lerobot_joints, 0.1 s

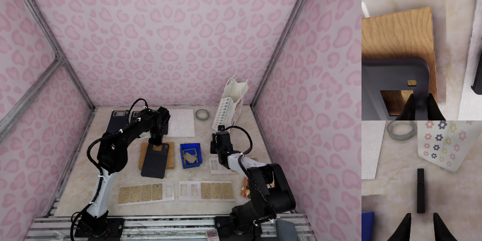R joints 10 87 38 5 10 9, 386 -262 77, 73 -3 -68, -5 -100 0, 30. L joints -30 135 119 -73 -1 -113, 403 74 59, 2 0 -100, 99 -11 2, 17. Camera -118 -55 890, 64 0 -77, -1 -100 0
{"right_j1.pos": 10.2, "right_j2.pos": 86.7, "right_j3.pos": 38.1, "right_j4.pos": 5.4, "right_j5.pos": 9.7, "right_j6.pos": 8.8, "right_grip.pos": 32, "left_j1.pos": -30.1, "left_j2.pos": 134.7, "left_j3.pos": 119.1, "left_j4.pos": -72.9, "left_j5.pos": -0.6, "left_j6.pos": -113.4, "left_grip.pos": 19}

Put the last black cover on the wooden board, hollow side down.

{"right_j1.pos": 10.2, "right_j2.pos": 86.7, "right_j3.pos": 38.1, "right_j4.pos": 5.4, "right_j5.pos": 9.7, "right_j6.pos": 8.8, "right_grip.pos": 32, "left_j1.pos": -30.0, "left_j2.pos": 135.7, "left_j3.pos": 119.9, "left_j4.pos": -73.0, "left_j5.pos": -0.8, "left_j6.pos": -113.2, "left_grip.pos": 0}
